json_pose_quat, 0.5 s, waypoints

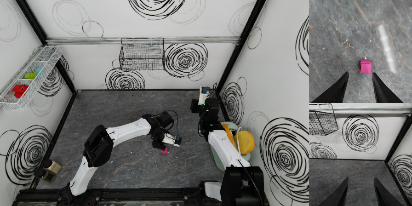R 429 -303 265, 97 0 -25, 0 -100 0, 56. L 255 -122 62, -6 -34 -94, -94 32 -6, 55. Camera -119 -55 881, 64 -1 -77, -1 -100 1
{"right": {"position": [0.429, -0.303, 0.265], "rotation": [0.002, -0.789, -0.001, -0.614], "gripper": 0.056}, "left": {"position": [0.255, -0.122, 0.062], "rotation": [0.124, 0.569, -0.804, 0.123], "gripper": 0.055}}

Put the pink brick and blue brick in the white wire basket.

{"right": {"rotation": [0.003, -0.789, -0.003, -0.614]}, "left": {"position": [0.244, -0.117, 0.042], "rotation": [0.140, 0.564, -0.809, 0.088], "gripper": 0.056}}
